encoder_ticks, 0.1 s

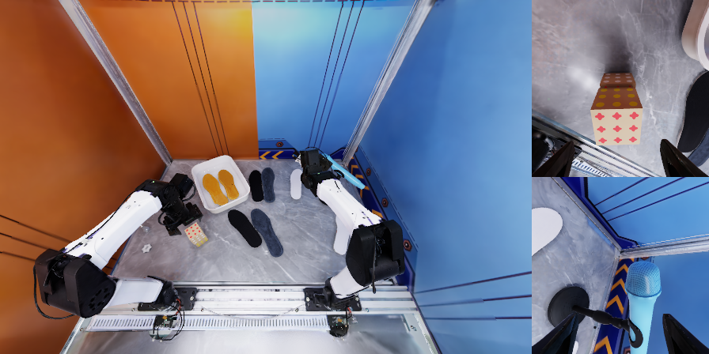R joints 14 94 76 -20 38 -46, 462 -297 247, 76 -45 -48, 22 -51 83, 75. L joints -13 83 70 -78 1 -53, 230 247 150, 0 -1 -100, 65 -76 0, 80. Camera -61 -64 788, 65 0 -76, 0 -100 -1
2205,3121,2914,1823,2475,1522,75,1896,2991,2846,1166,2054,1445,80

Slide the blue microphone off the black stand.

2174,3117,2885,1872,2483,1467,75,1896,2991,2846,1166,2054,1445,80
